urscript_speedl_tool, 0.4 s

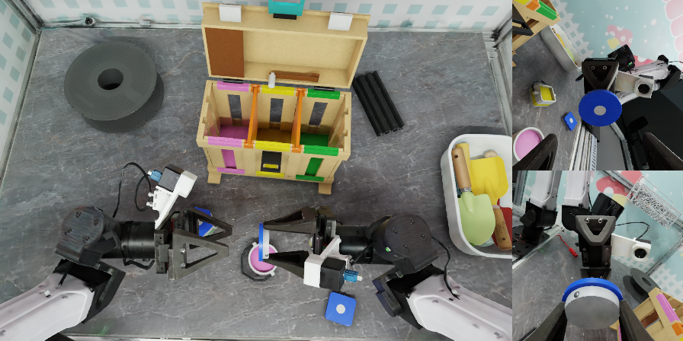R 20 550 78, -100 0 3, 2 -50 86, 49. L -56 550 80, 100 0 -1, 0 -87 -50, 79. Camera 729, -1 94 33, 100 1 0

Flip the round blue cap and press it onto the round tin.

speedl(in_tool([0.001, -0.003, -0.001, 0.00, 0.00, 0.00]), a=5) # right
rq_move(131) # right
speedl(in_tool([0.001, -0.003, 0.054, 0.00, 0.01, 0.00]), a=5) # left
rq_move(25) # left
